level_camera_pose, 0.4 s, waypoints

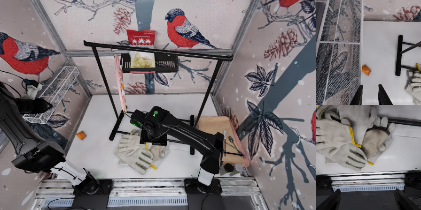R -25 637 288, -4 100 7, 100 4 -7, 81. L -553 496 417, 3 78 63, 100 -3 -1, 23. Camera 873, 0 76 65, 100 1 0
R494659322496600507600504493081 L362624354503578563600497499023

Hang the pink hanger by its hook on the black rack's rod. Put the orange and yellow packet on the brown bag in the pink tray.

R494659322496600507600504493082 L359624355501577564600499501022
